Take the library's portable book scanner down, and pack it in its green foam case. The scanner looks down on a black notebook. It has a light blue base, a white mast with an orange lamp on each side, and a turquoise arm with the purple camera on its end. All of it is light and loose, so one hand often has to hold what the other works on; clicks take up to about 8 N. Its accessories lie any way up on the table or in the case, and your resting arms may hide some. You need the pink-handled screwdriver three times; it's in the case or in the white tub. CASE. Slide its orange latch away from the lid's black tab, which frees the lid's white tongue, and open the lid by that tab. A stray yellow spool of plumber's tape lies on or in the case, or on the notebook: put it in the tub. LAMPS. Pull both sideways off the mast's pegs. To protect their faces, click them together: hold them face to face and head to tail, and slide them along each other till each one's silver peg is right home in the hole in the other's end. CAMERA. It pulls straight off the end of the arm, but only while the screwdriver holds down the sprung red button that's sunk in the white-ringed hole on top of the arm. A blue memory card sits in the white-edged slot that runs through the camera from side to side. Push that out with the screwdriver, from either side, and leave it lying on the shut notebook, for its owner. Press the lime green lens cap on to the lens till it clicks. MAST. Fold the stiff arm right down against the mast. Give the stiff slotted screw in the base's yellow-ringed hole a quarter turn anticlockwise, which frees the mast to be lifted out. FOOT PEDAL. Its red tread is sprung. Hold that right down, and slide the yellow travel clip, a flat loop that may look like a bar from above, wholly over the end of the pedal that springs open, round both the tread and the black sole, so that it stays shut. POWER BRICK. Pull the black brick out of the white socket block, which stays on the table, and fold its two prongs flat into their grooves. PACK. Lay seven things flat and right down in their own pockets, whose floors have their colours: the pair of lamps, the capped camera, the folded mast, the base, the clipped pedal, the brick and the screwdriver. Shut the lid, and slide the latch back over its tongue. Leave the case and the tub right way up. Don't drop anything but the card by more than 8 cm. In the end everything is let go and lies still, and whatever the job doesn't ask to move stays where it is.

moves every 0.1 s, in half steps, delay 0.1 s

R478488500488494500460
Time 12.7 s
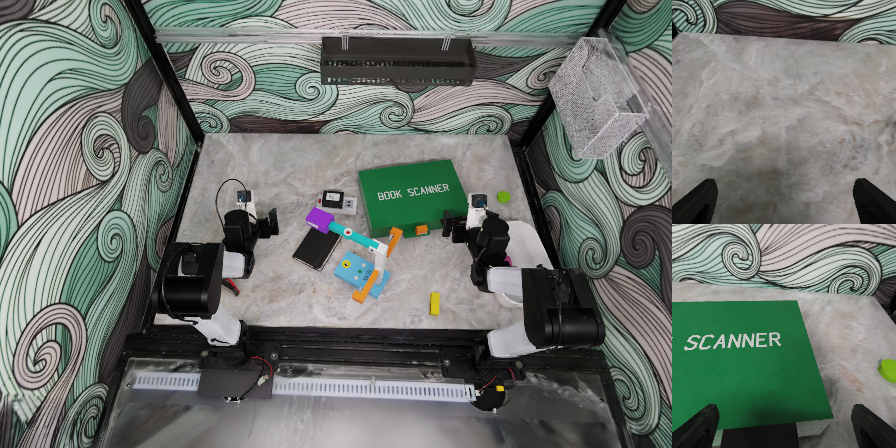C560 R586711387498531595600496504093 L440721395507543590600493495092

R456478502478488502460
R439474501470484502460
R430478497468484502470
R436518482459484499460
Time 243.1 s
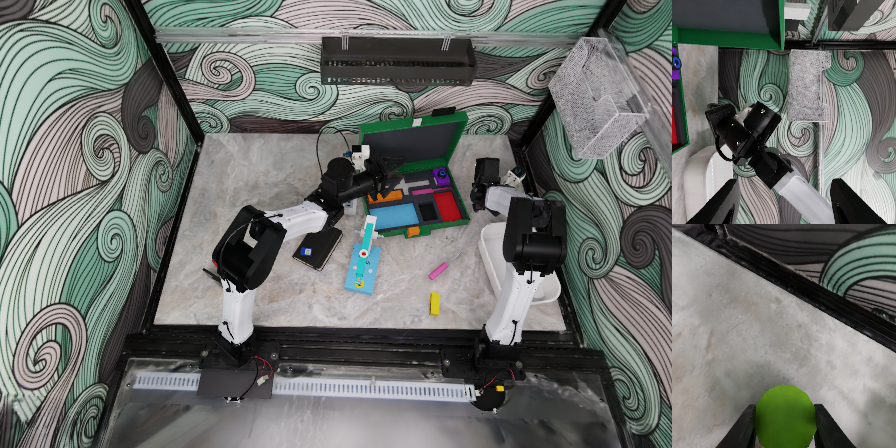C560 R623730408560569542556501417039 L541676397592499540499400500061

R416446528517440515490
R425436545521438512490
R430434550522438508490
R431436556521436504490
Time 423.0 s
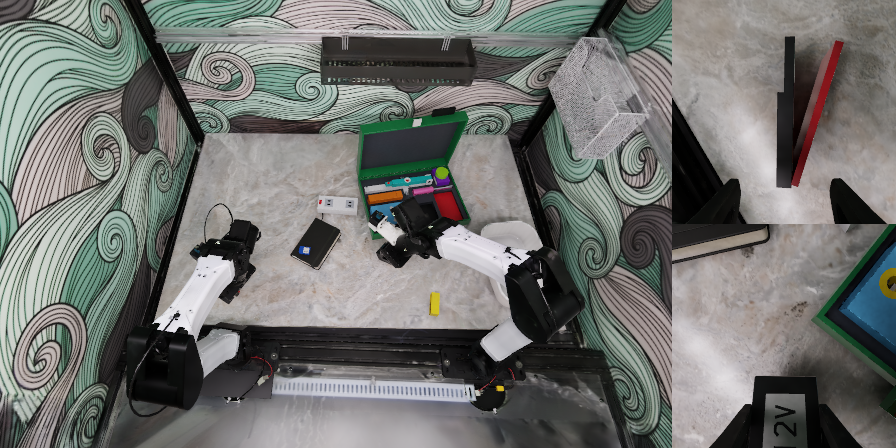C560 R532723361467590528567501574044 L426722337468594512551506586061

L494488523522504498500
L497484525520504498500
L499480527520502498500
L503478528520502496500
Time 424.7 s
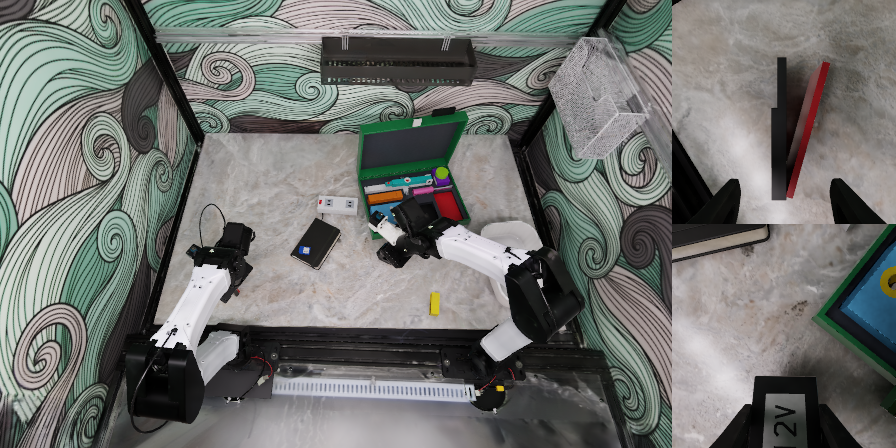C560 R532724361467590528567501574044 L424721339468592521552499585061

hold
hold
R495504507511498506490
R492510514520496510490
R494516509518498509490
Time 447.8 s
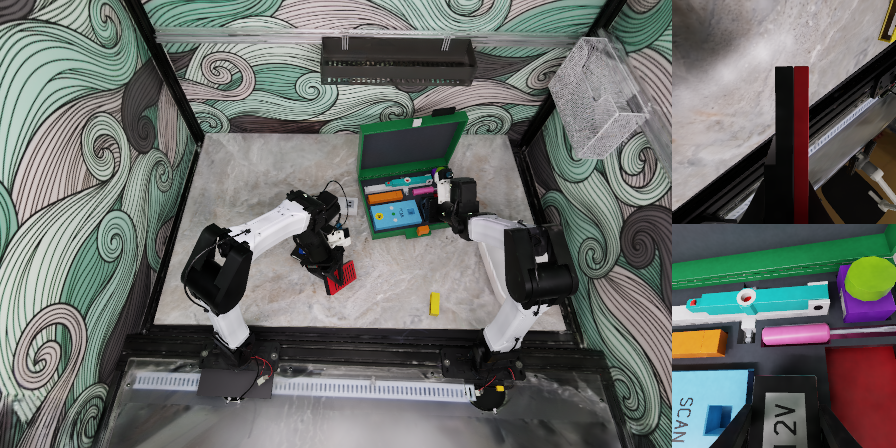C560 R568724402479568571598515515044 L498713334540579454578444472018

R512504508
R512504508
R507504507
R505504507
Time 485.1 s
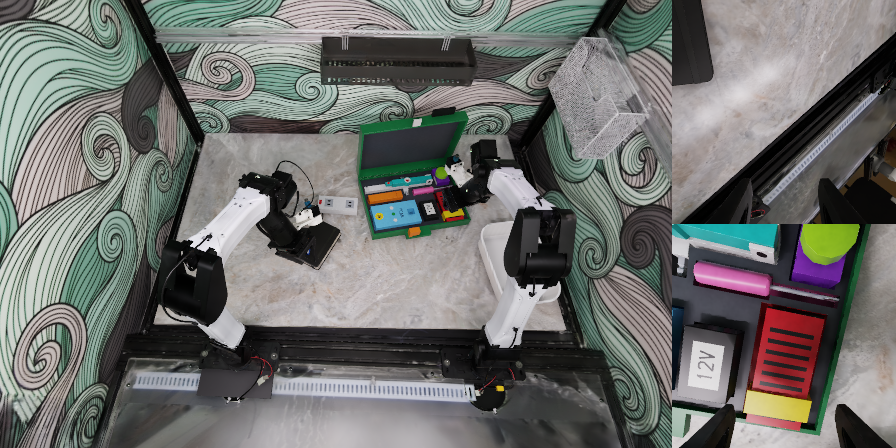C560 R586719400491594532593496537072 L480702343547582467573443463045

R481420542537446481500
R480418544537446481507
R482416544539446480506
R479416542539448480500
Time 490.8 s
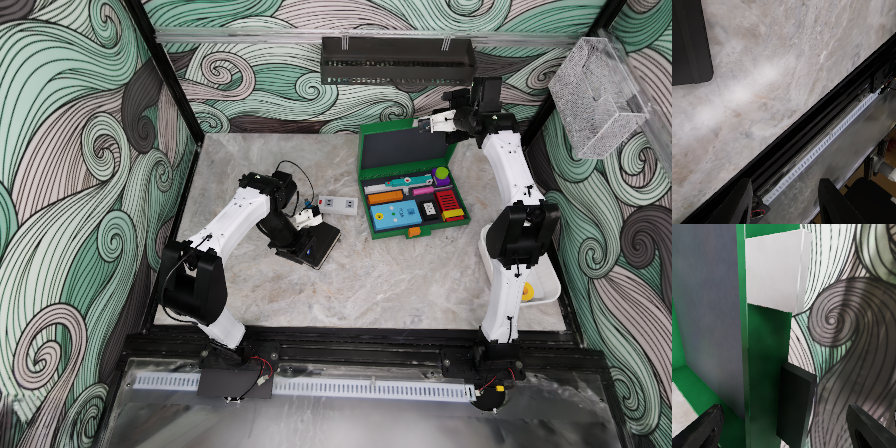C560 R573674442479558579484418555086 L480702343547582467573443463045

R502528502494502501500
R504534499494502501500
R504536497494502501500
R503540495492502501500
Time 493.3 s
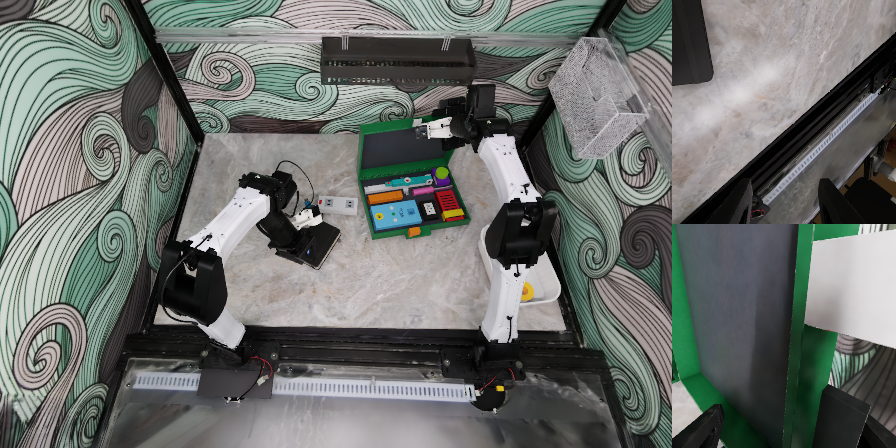C560 R572681442479561577485421559086 L480702343547582467573443463045

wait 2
R503500495
R504496489498502498500
R508496480497502496495
R513494473495502497495
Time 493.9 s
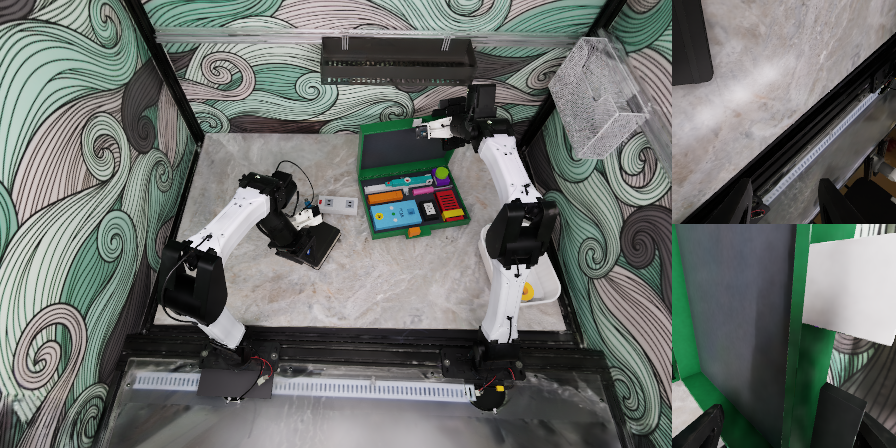C560 R572681442479561577485421559085 L480702343547582467573443463045

R515496463495502497492
R512498457493502497495
R514504453491502496491
R516508452491502496494
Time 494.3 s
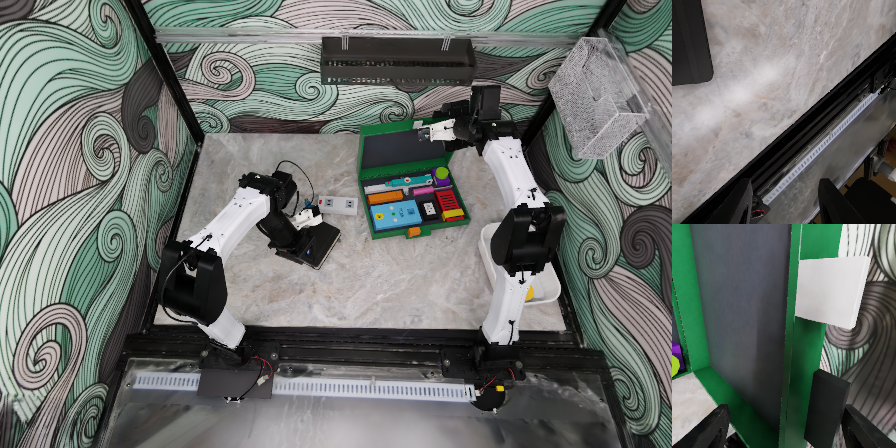C560 R573678436479561576485421559076 L480702343547582467573443463045

R517516450489502496492
R517518452489504494495
R516516454491504494494
R516516454491504494500
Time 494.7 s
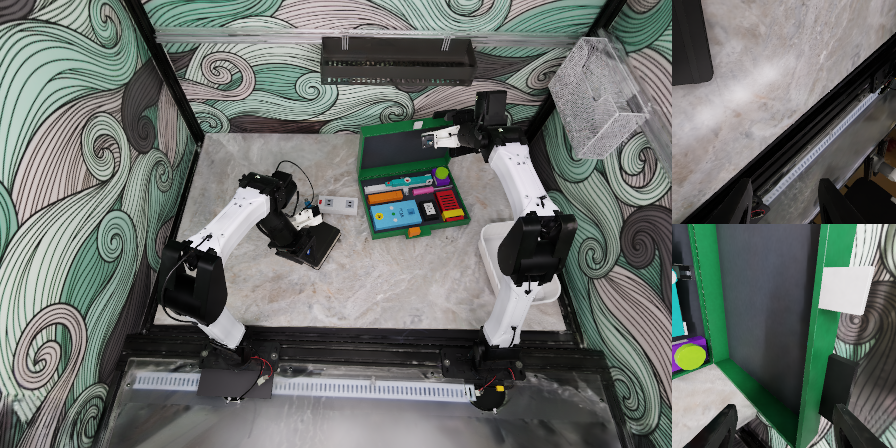C560 R574677428480564574485423562066 L480702343547582467573443463045

R516518452491504496494
R516520454493506495500
R516520456493506495494
R517518462495506495500
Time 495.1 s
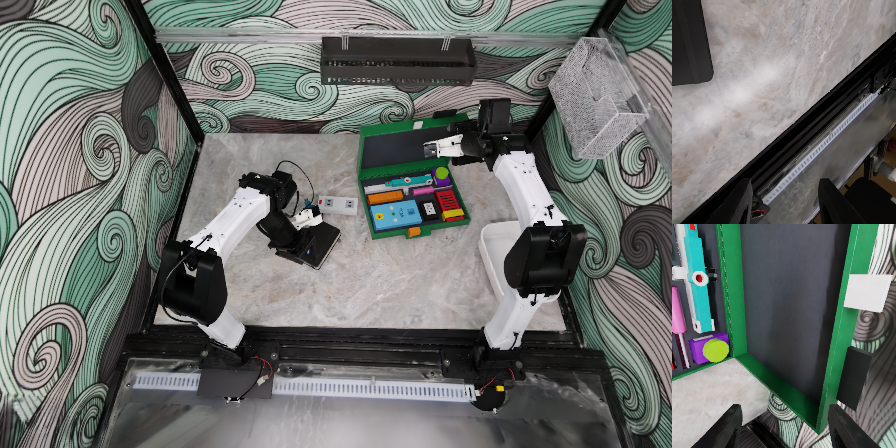C560 R575679420481567572485425565059 L480702343547582467573443463045

R516516466499508496494
R516518466502508498500
R516522468504508497495
R517520472504508497500
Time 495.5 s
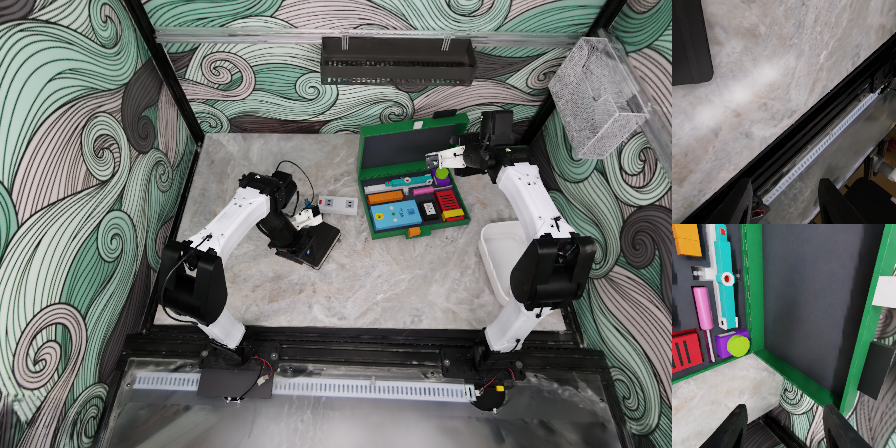C560 R576681412483568571486427567052 L480702343547582467573443463045

R518520474506508497495
R518520474506508497500
R518522474506508497495
R516520477506508499500
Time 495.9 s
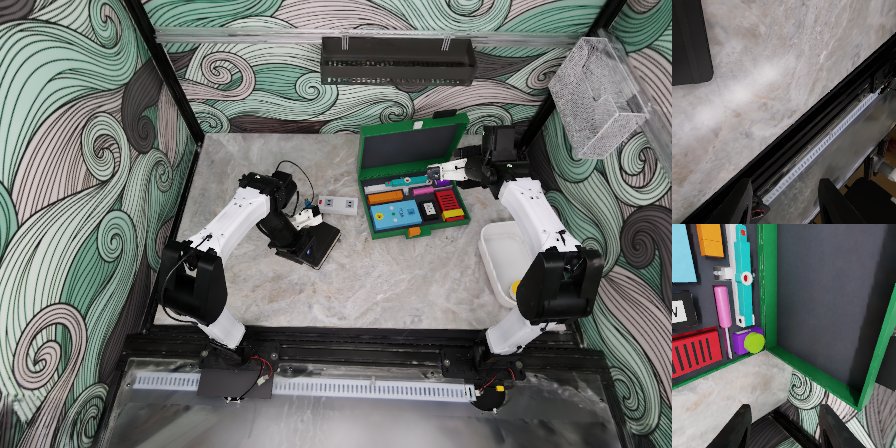C560 R577684406484568572487426566046 L480702343547582467573443463045

R515518483508508499488
R514518487510508498489
R515518491512508500484
R515516491514508499489
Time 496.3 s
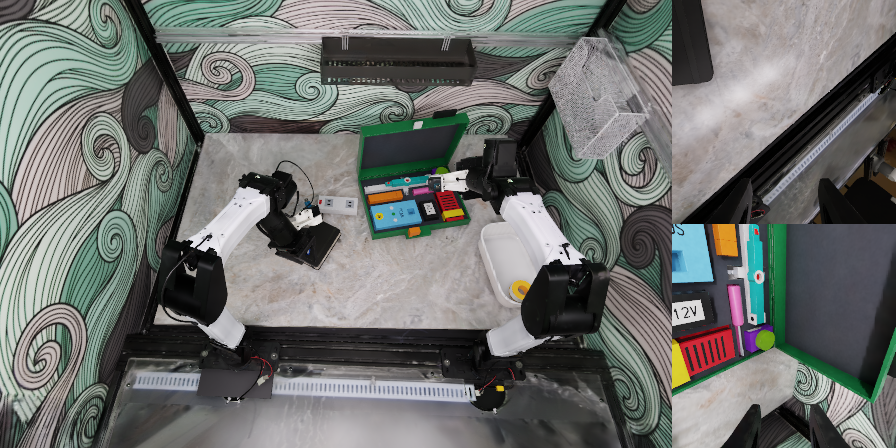C560 R578687401485566574489425565031 L480702343547582467573443463045

R515518491516508499492
R514520489516508499500
R514524489516508501500
R514526489516508501500
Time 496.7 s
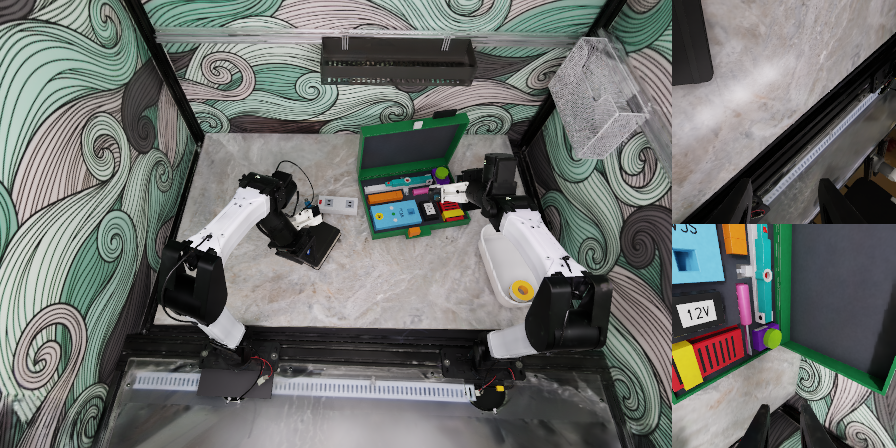C560 R579692396486562577490422561021 L480702343547582467573443463045

R514526489518508501500
R513526492518508499500
R513526493518508499500
R513524495518510499500
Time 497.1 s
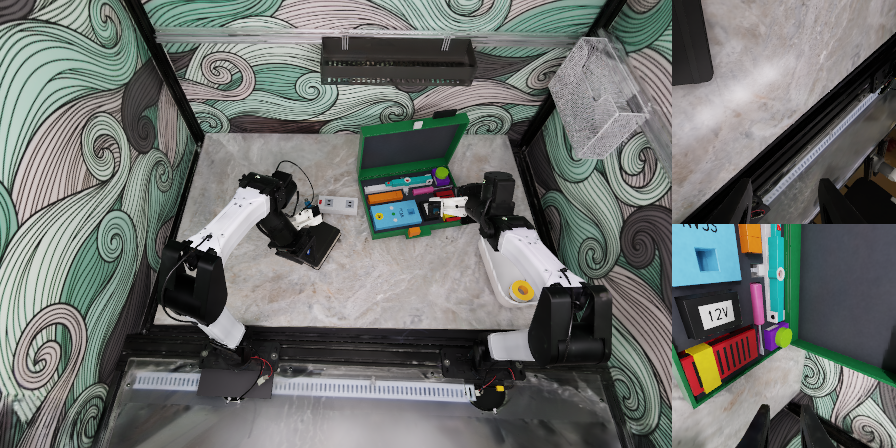C560 R579698392487558581492418557021 L480702343547582467573443463045

R511526494520508500500
R507524495520508500500
R507524497520506500500
R508520499522508500500
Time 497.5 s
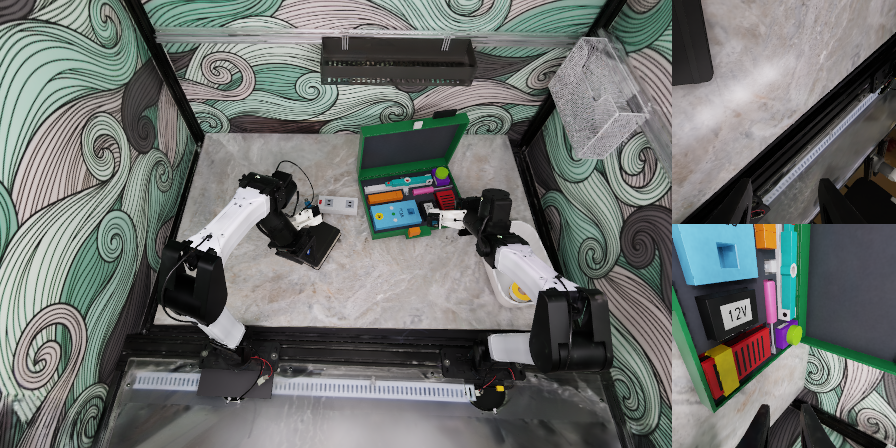C560 R580705388489553584494415553021 L480702343547582467573443463045

R510522500522508500500
R510524500522508500500
R509526502520508500500
R507532503518508501500
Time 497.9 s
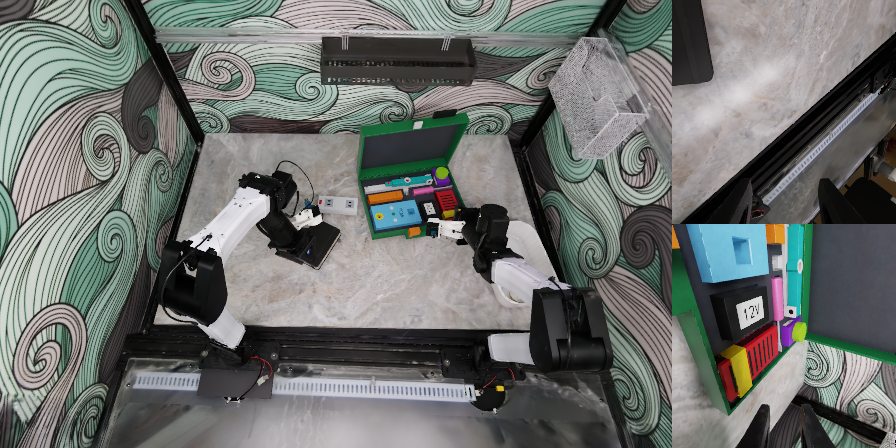C560 R581710385490546588496411546021 L480702343547582467573443463045

R507538503516508499500
R504538501514506499500
R502532502512506500500
R500526502512506500500
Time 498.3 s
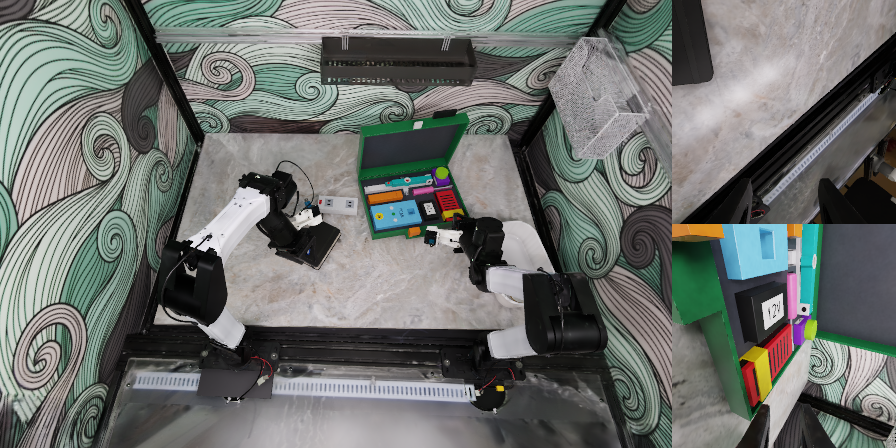C560 R582718384492543590497410543021 L480702343547582467573443463045

R501514504510504500500
R501514504508504499500
R500514502506504499500
R502524500
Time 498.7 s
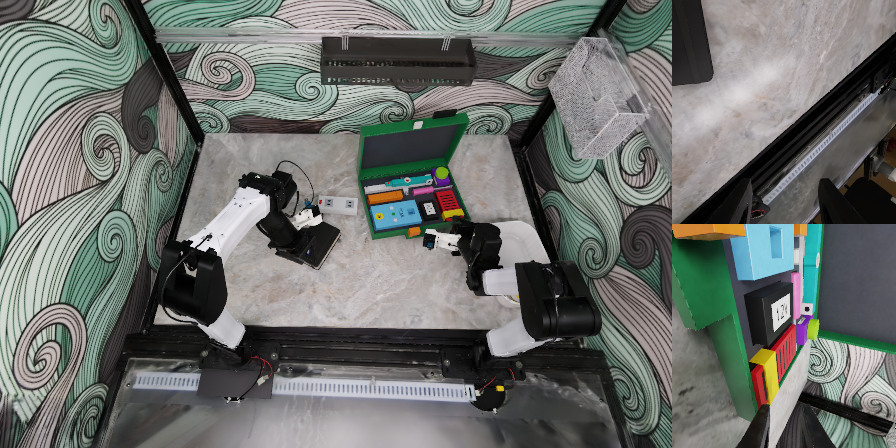C560 R582720384492539592498408539021 L480702343547582467573443463045

R502526498
R499526496496502499500
R499524496
R501526496493502497500
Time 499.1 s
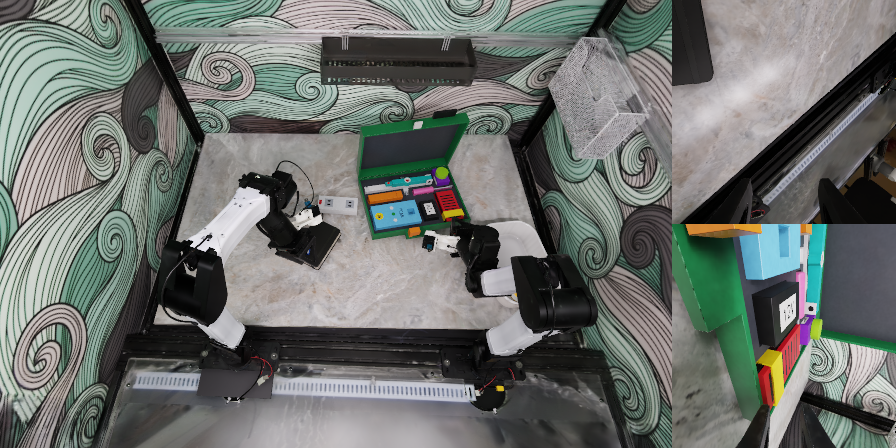C560 R582722383493539592498408539021 L480702343547582467573443463045

R501526494493502497500
R501524494493502497500
R499524496493502497500
R501524496493502497500
R501524496493502497500
R499524494493502497500
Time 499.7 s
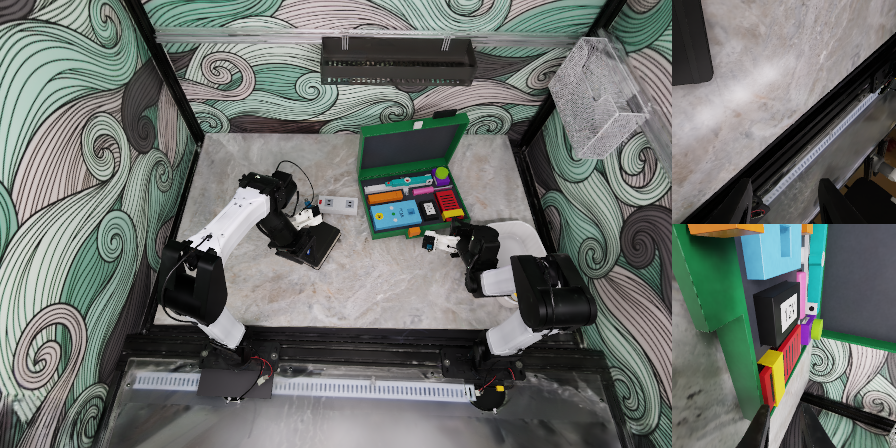C560 R582722383493539592498408539021 L480702343547582467573443463045

R499520496
R499512496
R502504500
hold
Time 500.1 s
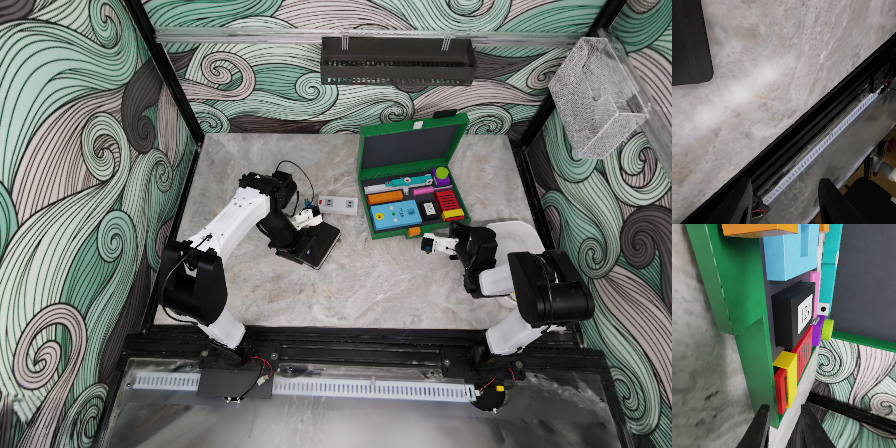C560 R582725383494542590498409542021 L480702343547582467573443463045

hold
hold
hold
hold
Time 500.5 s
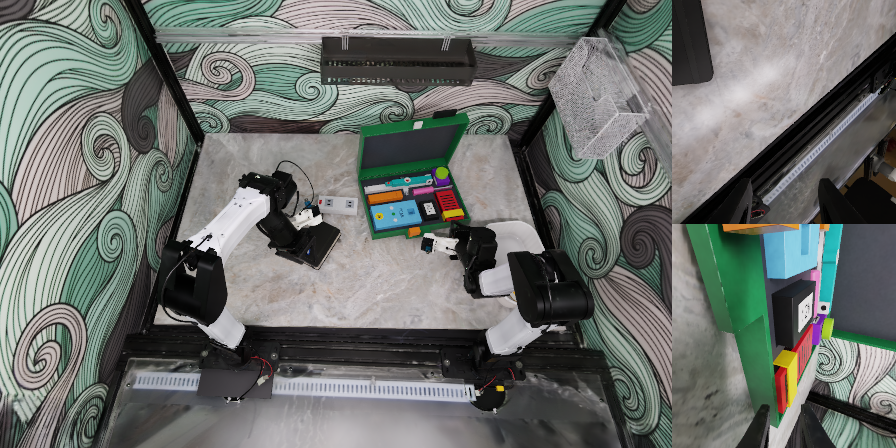C560 R582725383494542591498409542021 L480702343547582467573443463045

hold
hold
R503474493
R506450487500502500500
R505420503498498498505
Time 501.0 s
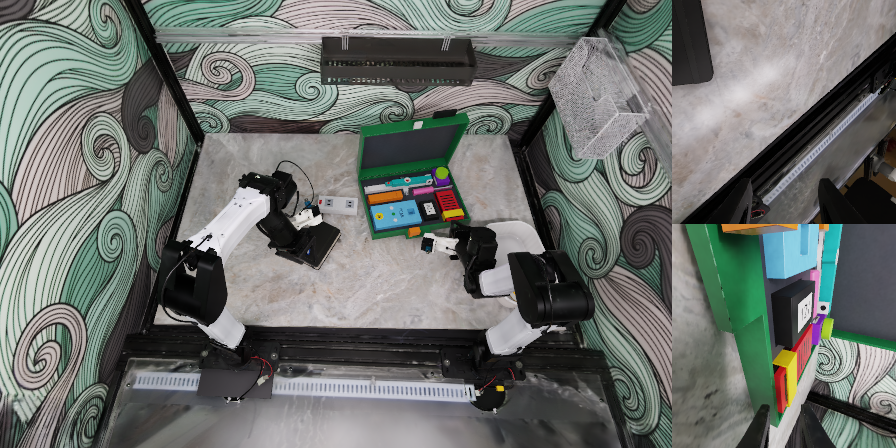C560 R582724382494542591498409541021 L480702343547582467573443463045

R502408522493494495505
R500414555482486489518
R495424570473480487516
R494436574466476484523
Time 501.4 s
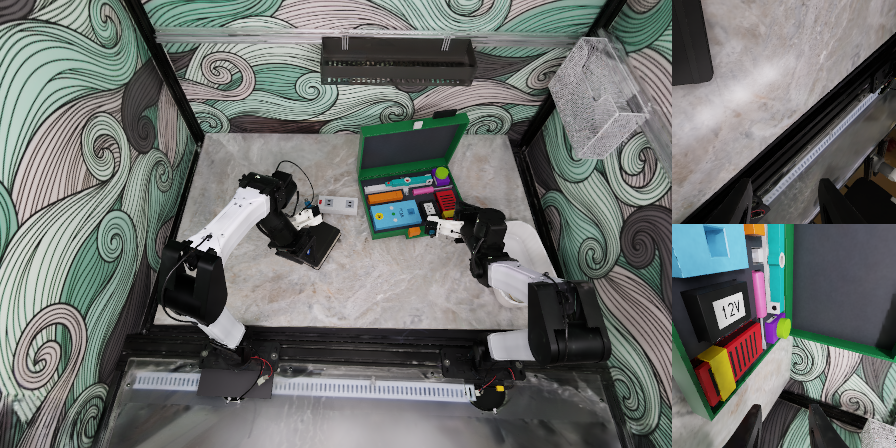C560 R581705390492538592494407537037 L480702343547582467573443463045

R491448571463474485515
R488458567458474483523
R490456565458474483516
R489448563461474485523
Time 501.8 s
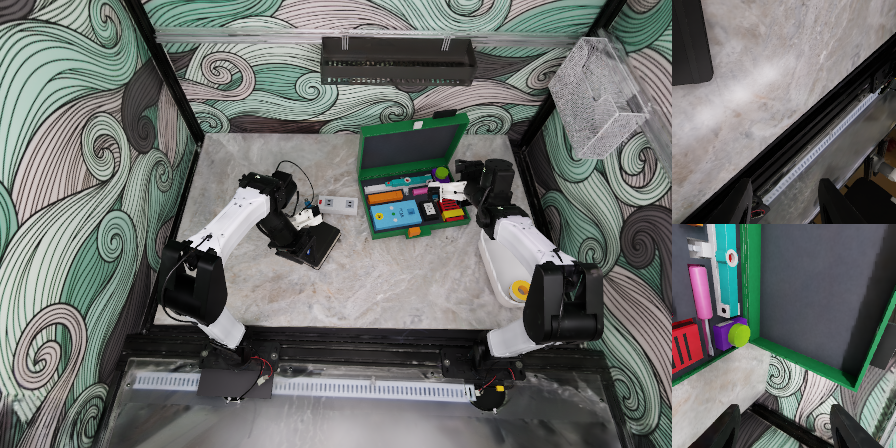C560 R580689407486547587482412544066 L480702343547582467573443463045

R491446561463472485516
R488456555463474487513
R486468554465476488505
R487498529468482492500
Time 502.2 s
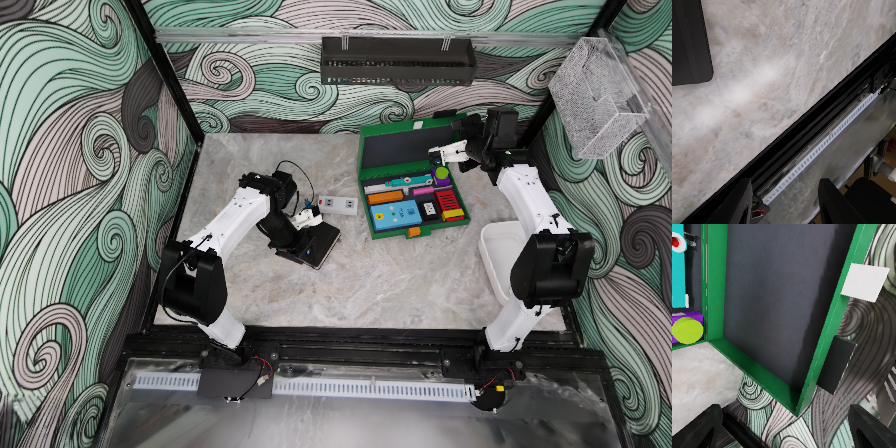C560 R578675424481555581470418549089 L480702343547582467573443463045

R491522508473488495500
R498534488475492499500
R499524492482494499500
R496508501490496502500
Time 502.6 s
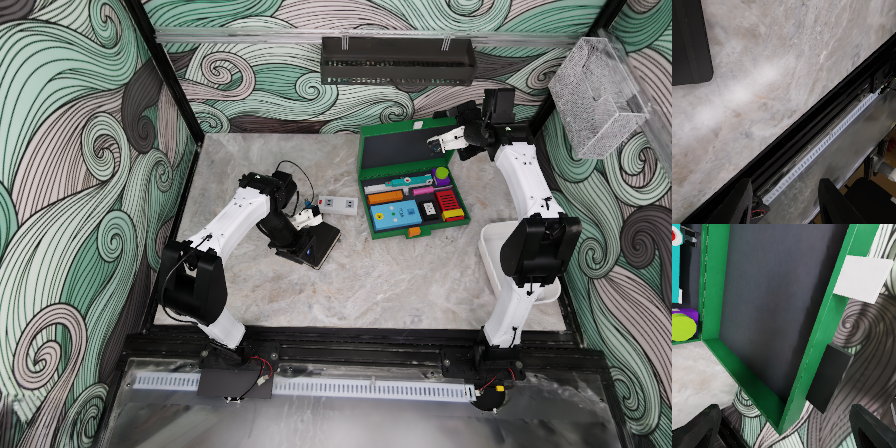C560 R577675429480563575466424555090 L480702343547582467573443463045

R497498505494496501500
R495498507494496501500
R495498505494496501500
R496500499494496501500
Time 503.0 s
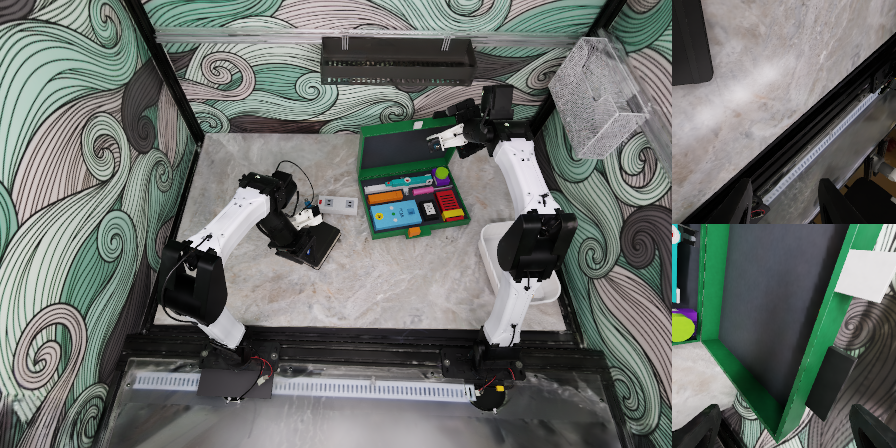C560 R577675431480564574465425556090 L480702343547582467573443463045

R495504493492496501500
R496502491494496501500
R497500493494496503500
R495500493496496503500
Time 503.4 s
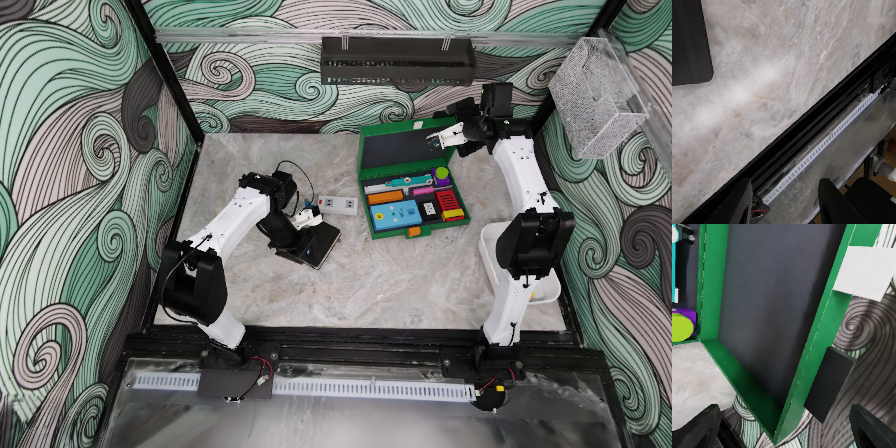C560 R577676431480565573465425557090 L480702343547582467573443463045

R497500494
hold
hold
hold
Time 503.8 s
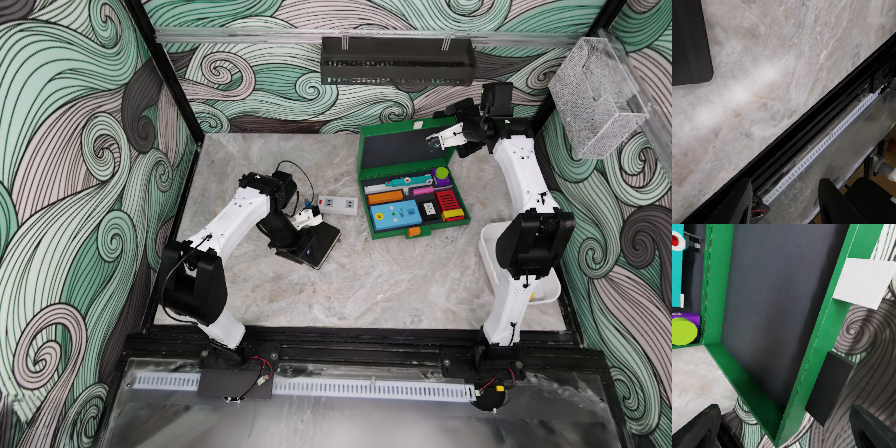C560 R576676431478566572465426557090 L480702343547582467573443463045

hold
hold
R500504512498502498500
R498508523494502499500
R497506537
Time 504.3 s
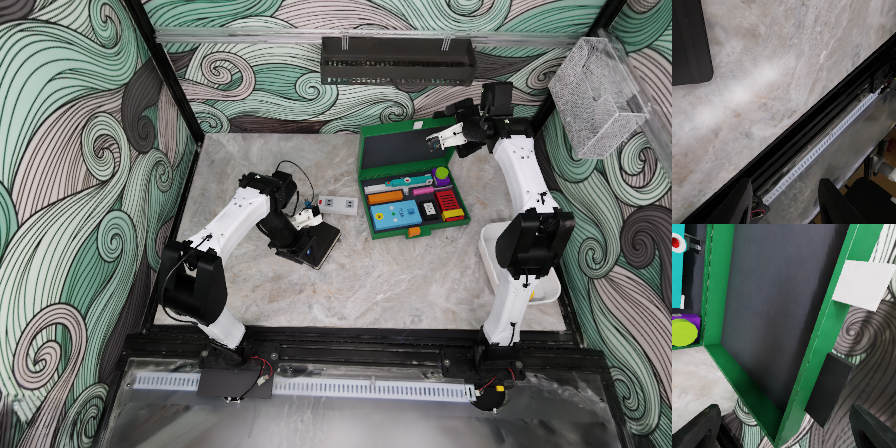C560 R576675431478566572465426557090 L480702343547582467573443463045

R495510540496502499500
R492516534498502498500
R491518530
R489520527500502500500
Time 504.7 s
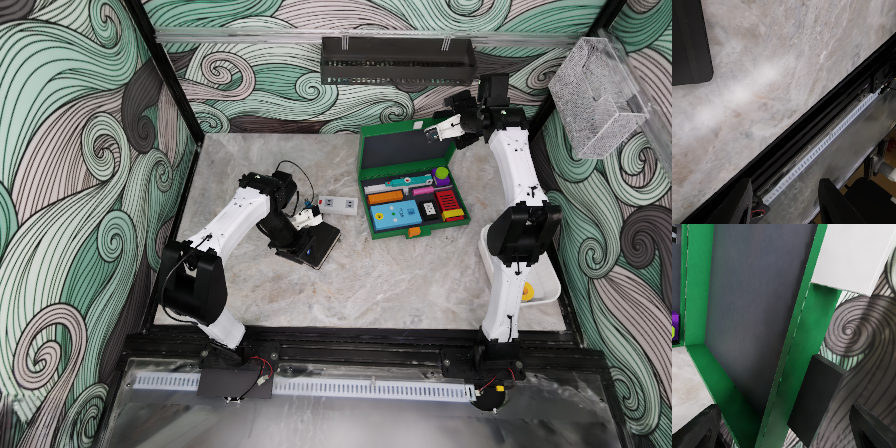C560 R576676439478566572465426557090 L480702343547582467573443463045

R488522525
R491518516
R491516518
R492512522
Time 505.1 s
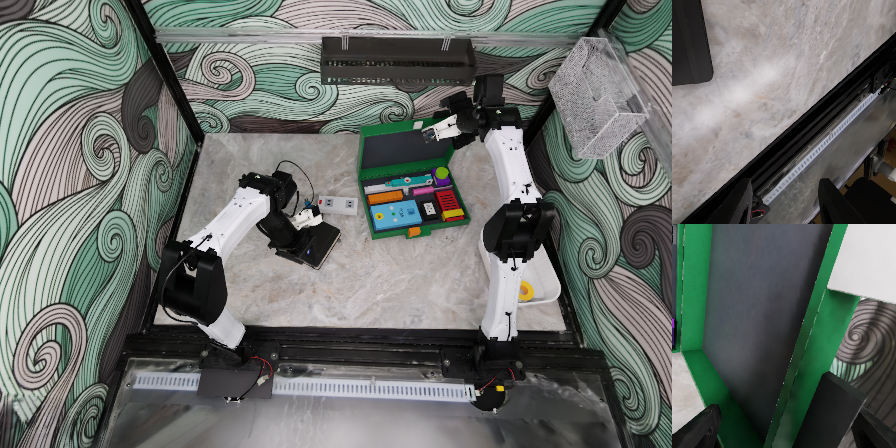C560 R575680441477567571465427558090 L480702343547582467573443463045

R492508522506502499500
R492508520506502499500
R493510516
R494518513
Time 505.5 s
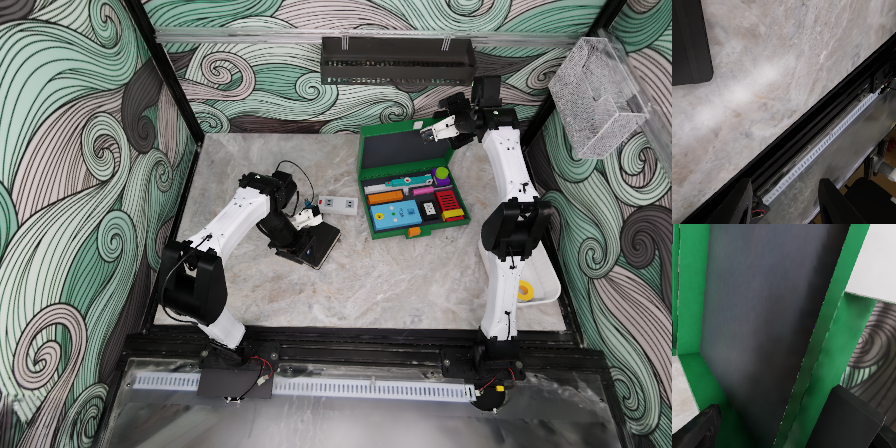C560 R575681443477566571464426557090 L480702343547582467573443463045

R494522511500502500500
R496514509
R496504509
R494502509
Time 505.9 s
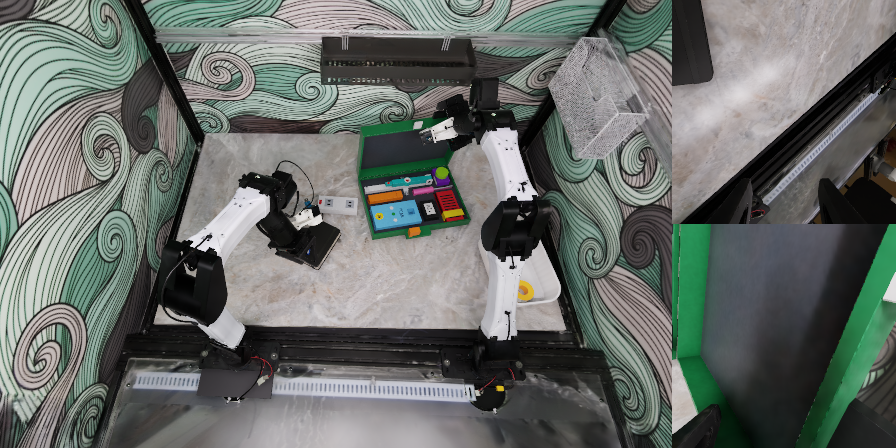C560 R575684443477567571464427558090 L480702343547582467573443463045

R494502509
R496502509
R494502509
R495502507
R497500505
R501496504
hold
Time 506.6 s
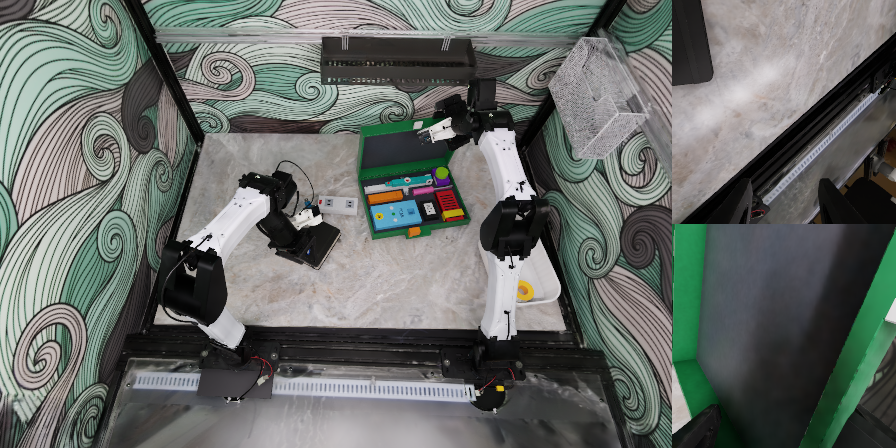C560 R573684444477566571464426557090 L480702343547582467573443463045

hold
hold
hold
hold
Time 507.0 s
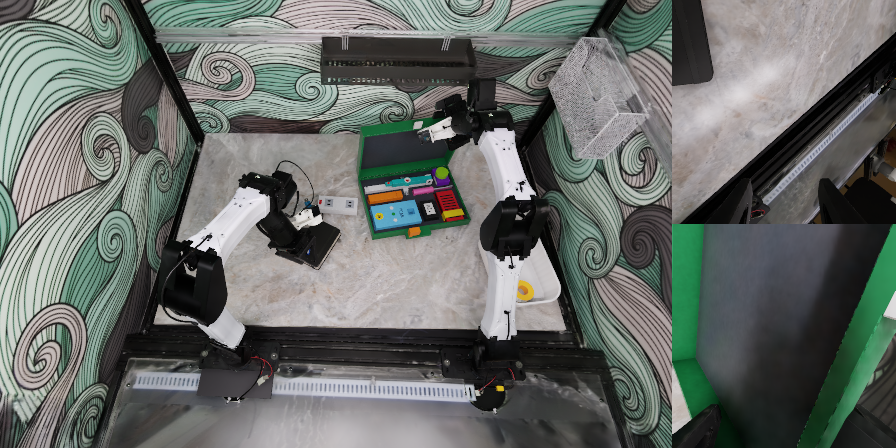C560 R574684444478566572465426557090 L480702343547582467573443463045

R507502495498502498500
R515506491
R514508485496502499500
R514508477493502497500
R513498469493502497500
R515498459489502496500
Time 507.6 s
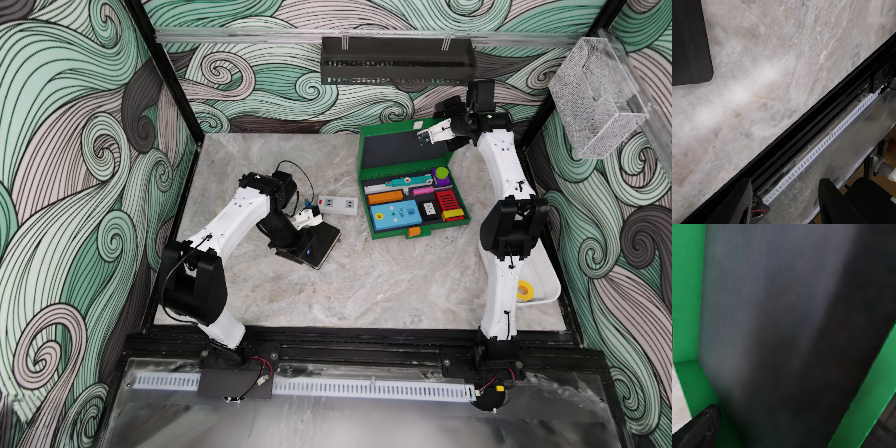C560 R574686445478566572465426558090 L480702343547582467573443463045

R517498448487502496500
R517498440483502495500
R518498436481502495500
R516498434481502495500
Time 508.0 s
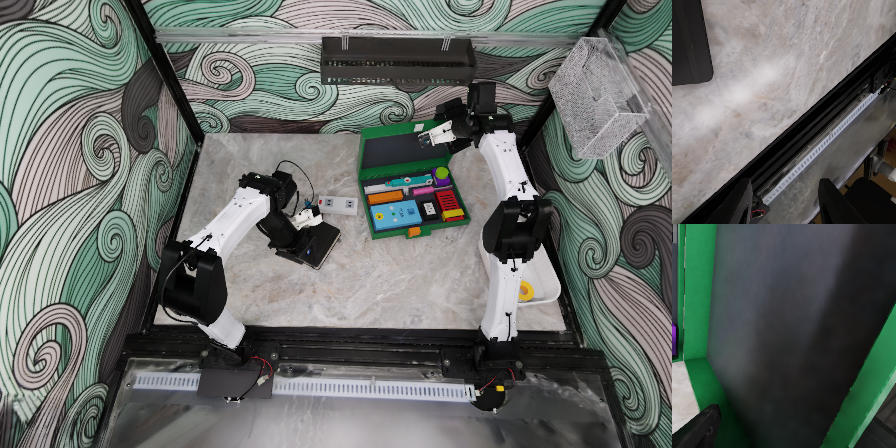C560 R575686442479568570465428559090 L480702343547582467573443463045

R515498430481504497500
R515498426481504497500
R515498426482506499500
R515498428482506499500
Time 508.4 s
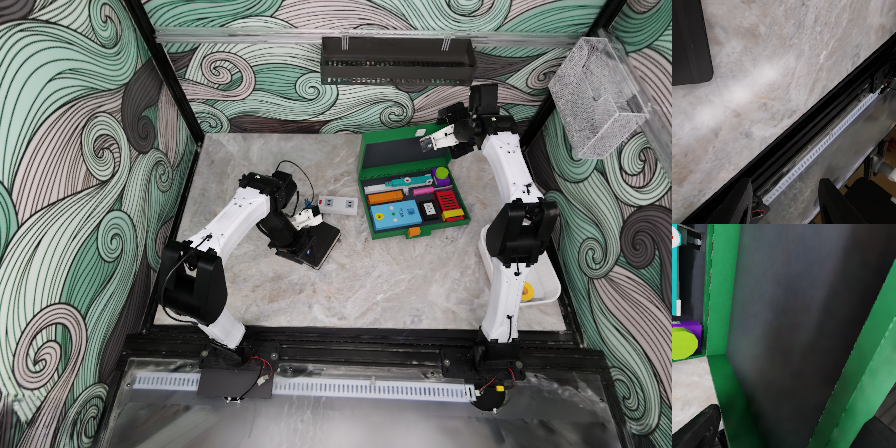C560 R575686436481571567465431564090 L480702343547582467573443463045

R515496430484506501500
R515496430484506501500
R514494432486506501500
R510492435490506502500
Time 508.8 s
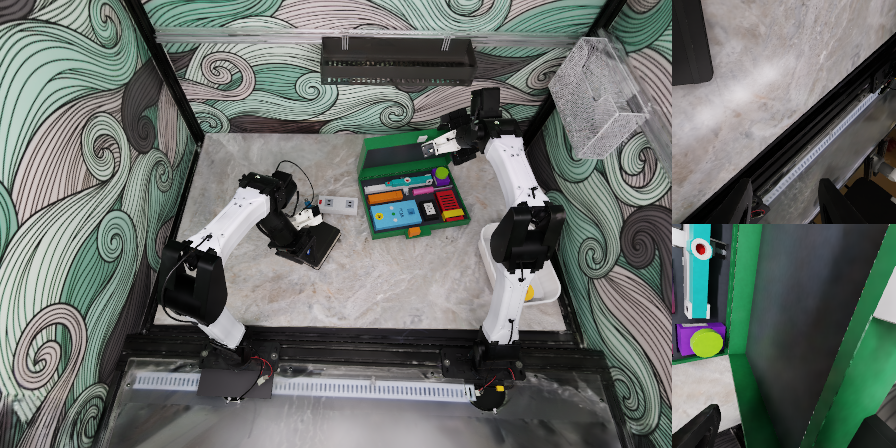C560 R576686430483575564468434568090 L480702343547582467573443463045

R511490437490506502500
R511490439492508501500
R510488443494508503500
R512488443494508503500
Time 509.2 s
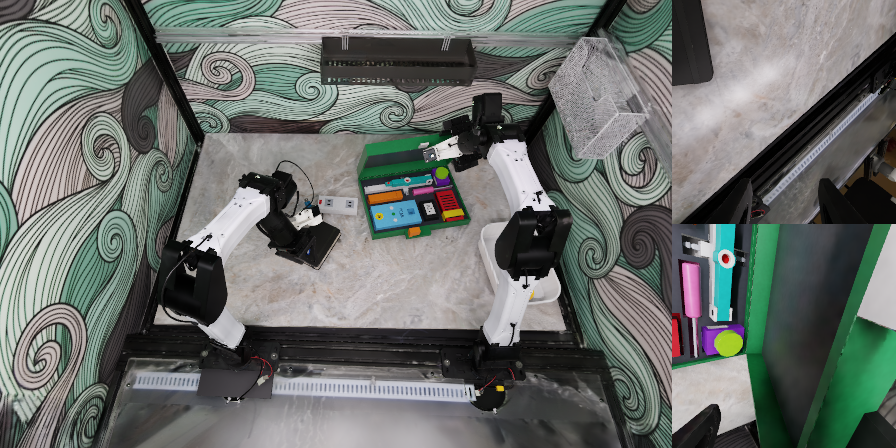C560 R577687424484577562471436571090 L480702343547582467573443463045

R512486453496506501500
R511484459498504500494
R509484462500504500494
R511484461
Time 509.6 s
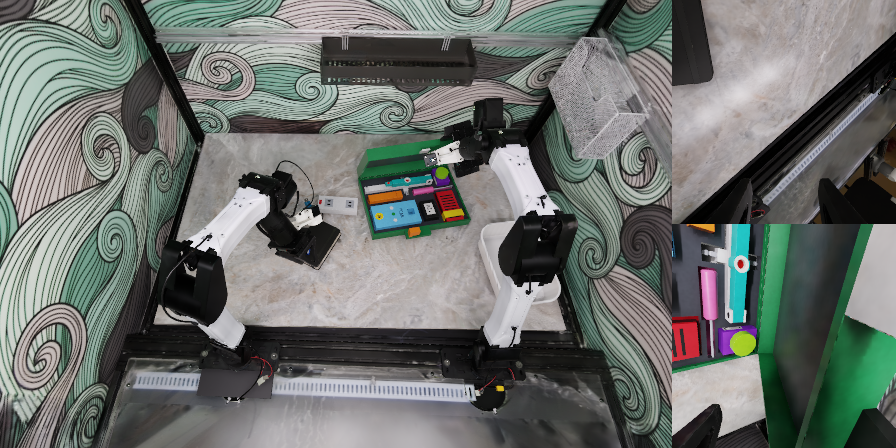C560 R577688420485578561473437573087 L480702343547582467573443463045

R511484461498504500500
R511484463
R509484464
R508484464
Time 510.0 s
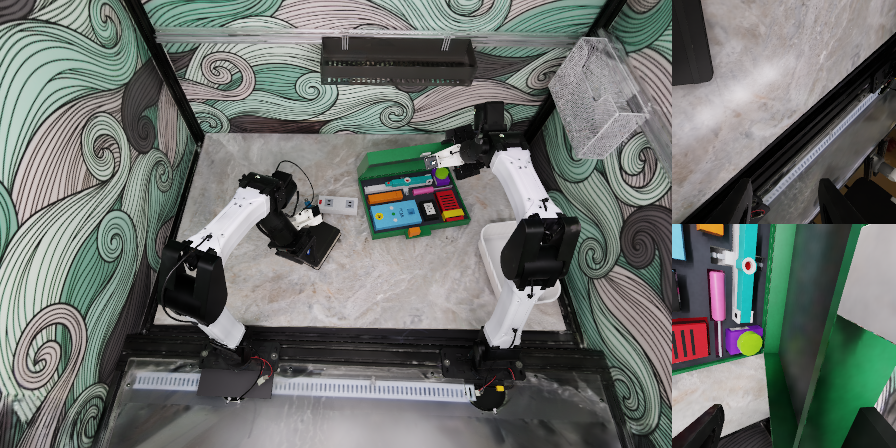C560 R578689418485578561474438574085 L480702343547582467573443463045

R506482468
R507480474
R508480476
R508480476
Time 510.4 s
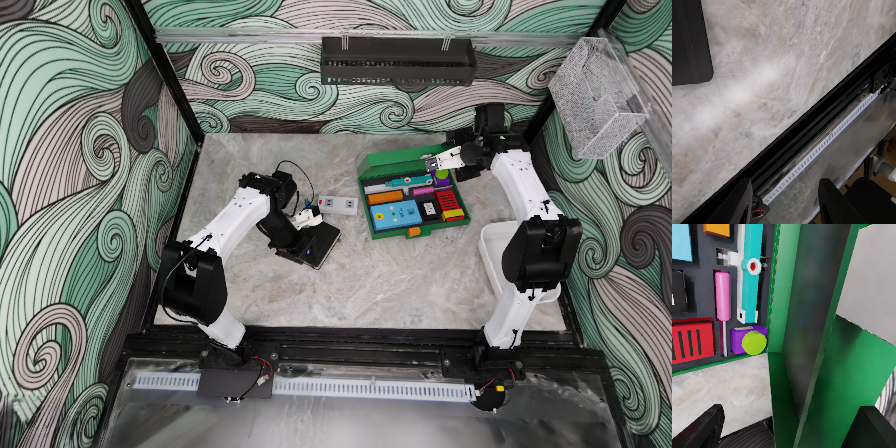C560 R578689417486578560474438574085 L480702343547582467573443463045

R504482479
R503490485
R503502493
R502510498
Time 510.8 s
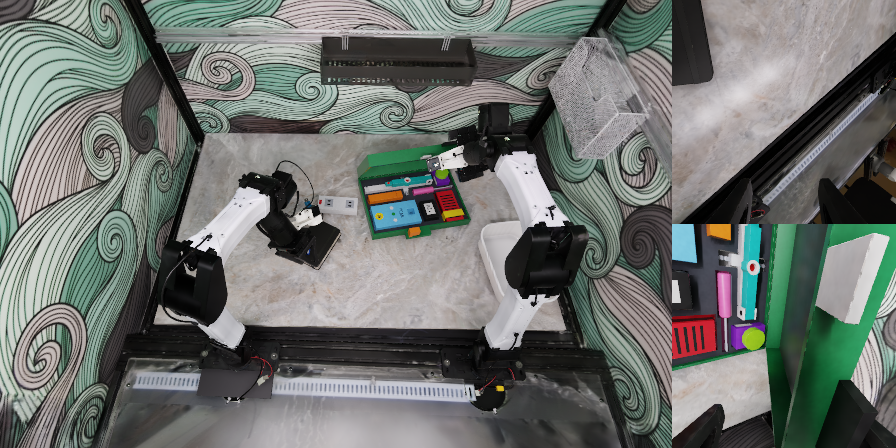C560 R578685414486577562474437573085 L480702343547582467573443463045

R502512500
R500508500
R500508500
R500508502
R500508502
R500508500
R500508500
R500506500
R500506500
R500506500
R500504500498502502500
R502502500501504504500
R503502493503504506493
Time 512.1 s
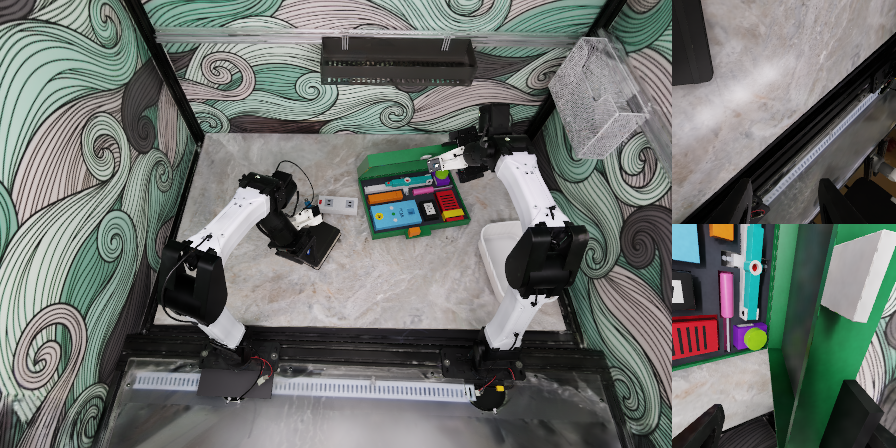C560 R578686414485578561475437573085 L480702343547582467573443463045

R502500487507506505493
R502494477509510506490
R501482473514512508493
R501474471518514511487
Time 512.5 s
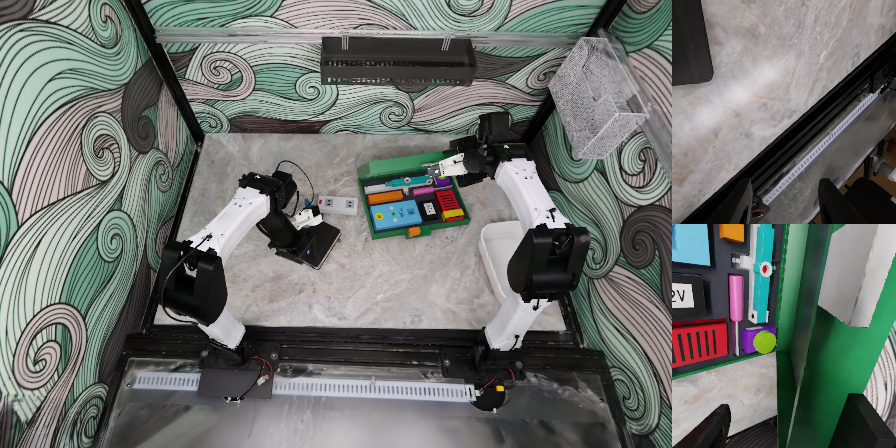C560 R579690411485578561477437574074 L480702343547582467573443463045

R503468473522514510490
R501464475528514511480
R503460481530514511485
R503464485532512510478
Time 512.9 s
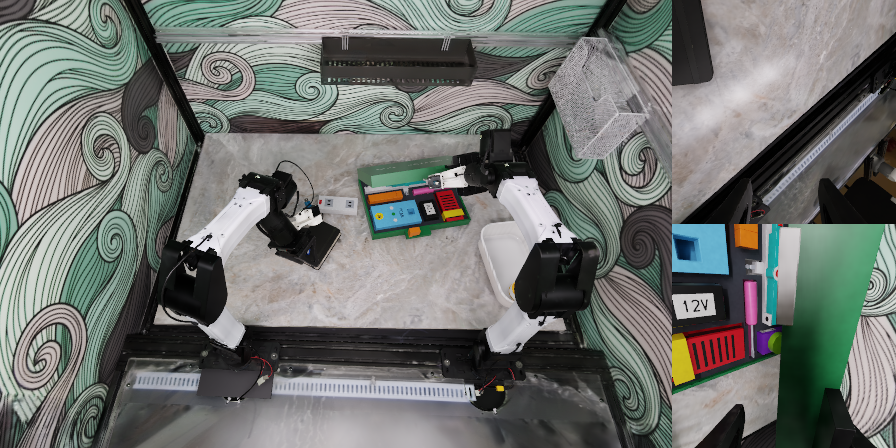C560 R579693404485575565483433573053 L480702343547582467573443463045

R504466489532512506485
R506470491532510506479
R507470493531510504486
R506474491531510504488
